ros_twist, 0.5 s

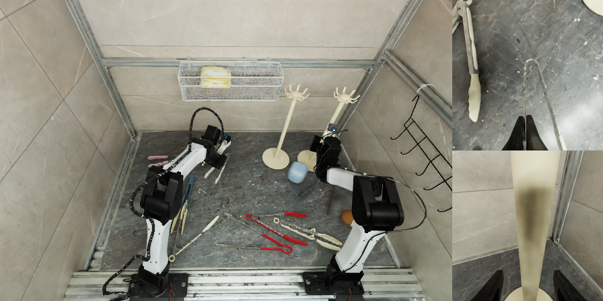R 543 -374 190, 93 -34 -16, -34 -94 1, 55. L 472 99 92, 36 -27 -89, -60 -80 0, 3. Camera -115 85 886, 64 -2 -77, -1 -100 1

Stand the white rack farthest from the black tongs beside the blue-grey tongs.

right_twist: {linear: {x: -0.001, y: 0.001, z: 0.000}, angular: {x: 0.01, y: 0.00, z: 0.00}}
right_gripper: {position: 0.000}
left_twist: {linear: {x: 0.000, y: 0.000, z: 0.000}, angular: {x: 0.00, y: 0.00, z: 0.00}}
left_gripper: {position: 0.000}
